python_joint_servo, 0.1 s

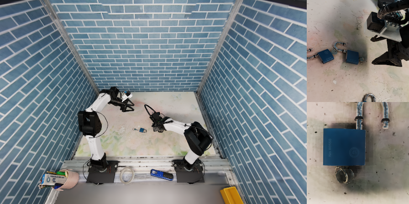R joints 42 94 55 -33 16 29, 287 -117 56, 40 -1 -92, 15 -99 8, 76. L joints -7 117 105 -74 63 60, 381 107 220, -8 -88 -46, -92 -12 38, 77. Camera -139 -59 903, 64 0 -77, -1 -100 -1
right.servo_j([0.726, 1.637, 0.962, -0.579, 0.279, 0.504])
right.gripper.move(0.076)
left.servo_j([-0.118, 2.038, 1.834, -1.294, 1.091, 1.049])
left.gripper.move(0.077)

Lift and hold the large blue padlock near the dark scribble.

right.servo_j([0.724, 1.614, 0.970, -0.489, 0.276, 0.512])
left.servo_j([-0.117, 2.038, 1.834, -1.297, 1.091, 1.049])
left.gripper.move(0.078)
